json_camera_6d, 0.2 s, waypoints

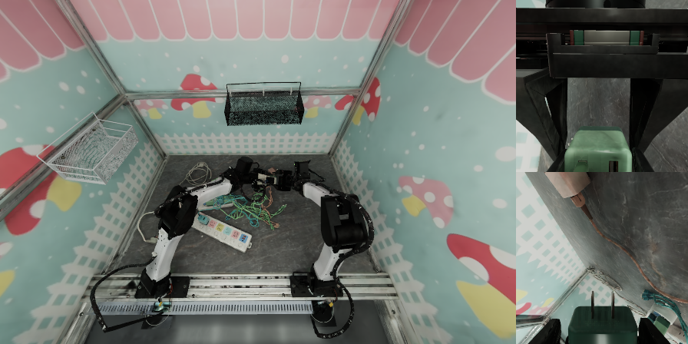R 86 37 855, -65 -6 76, -8 100 1, 56. L 64 37 845, 85 6 53, -8 100 2, 40. Camera 795, 0 -63 -77
{"right": {"position": [0.086, 0.037, 0.855], "rotation": [0.753, 0.054, 0.655, -0.082, 0.997, 0.013], "gripper": 0.056}, "left": {"position": [0.064, 0.037, 0.845], "rotation": [0.528, 0.059, -0.847, -0.080, 0.997, 0.019], "gripper": 0.040}}

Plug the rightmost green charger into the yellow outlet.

{"right": {"position": [0.089, 0.036, 0.858], "rotation": [0.766, 0.052, 0.641, -0.081, 0.997, 0.016], "gripper": 0.058}, "left": {"position": [0.063, 0.036, 0.844], "rotation": [0.522, 0.059, -0.851, -0.077, 0.997, 0.022], "gripper": 0.000}}
